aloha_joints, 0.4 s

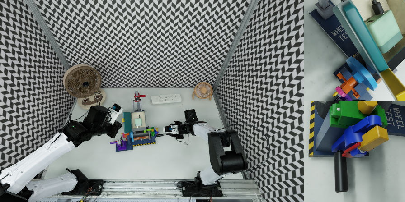R joints 7 90 42 -16 -46 -85, 295 -146 76, 20 75 -64, 93 5 36, 33. L joints -36 63 56 -40 2 -5, 252 117 226, 52 -43 -73, -56 -83 9, 0. Camera -114 -60 871, 64 1 -77, 1 -100 -1
[-0.630, 1.097, 0.979, -0.707, 0.032, -0.079, 0.00, 0.116, 1.570, 0.734, -0.280, -0.805, -1.480, 0.35]

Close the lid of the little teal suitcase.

[-0.630, 1.097, 0.979, -0.707, 0.032, -0.079, 0.00, 0.063, 1.620, 0.668, -0.195, -0.957, -1.650, 0.36]
